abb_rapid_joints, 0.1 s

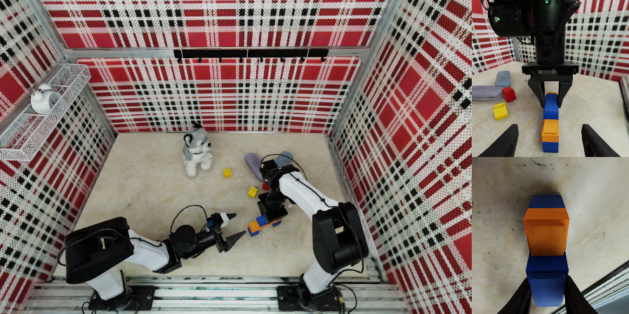R joints 20 94 67 -66 -11 85, 247 -181 82, -11 17 -98, -91 -42 3, 31. L joints -63 98 23 72 0 1, 194 -72 144, 46 -89 -5, -89 -46 0, 66. Camera -119 -73 887, 63 1 -78, 0 -100 -1
T_ROB_R: MoveAbsJ [20.4,94.0,66.8,-65.6,-11.1,84.5], vmax, fine, tool0;
T_ROB_R: g_MoveTo 30.8;
T_ROB_L: MoveAbsJ [-62.6,98.0,23.1,71.7,0.1,0.7], vmax, fine, tool0;
T_ROB_L: g_MoveTo 66.5;

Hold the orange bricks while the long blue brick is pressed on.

T_ROB_R: MoveAbsJ [21.6,93.0,65.8,-64.1,-10.2,85.6], vmax, fine, tool0;
T_ROB_R: g_MoveTo 0.0;
T_ROB_L: MoveAbsJ [-62.4,95.0,18.3,69.1,0.2,0.6], vmax, fine, tool0;
T_ROB_L: g_MoveTo 66.4;
